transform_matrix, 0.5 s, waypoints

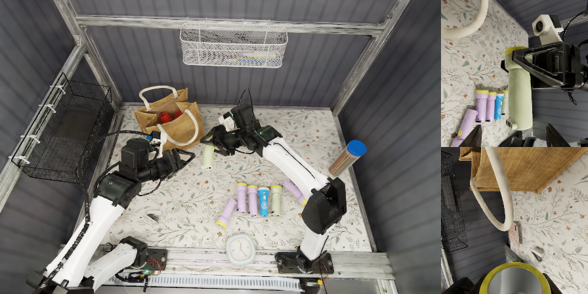R 350 60 259, 13 83 -54, -5 -54 -84, 45. L 265 121 298, 53 -71 -46, -1 -54 84, 57. Camera -98 6 968, 53 1 -85, 2 -100 0
right matrix: 0.990 -0.045 0.132 0.350 -0.136 -0.538 0.832 0.060 0.034 -0.842 -0.539 0.259; gripper: 0.045
left matrix: 0.848 -0.006 0.530 0.265 0.443 -0.541 -0.715 0.121 0.291 0.841 -0.456 0.298; gripper: 0.057

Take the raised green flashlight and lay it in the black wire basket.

right matrix: 0.993 -0.013 0.117 0.362 -0.109 -0.476 0.873 0.073 0.044 -0.880 -0.474 0.266; gripper: 0.000
left matrix: 0.844 0.014 0.537 0.265 0.460 -0.534 -0.709 0.119 0.276 0.845 -0.457 0.296; gripper: 0.058
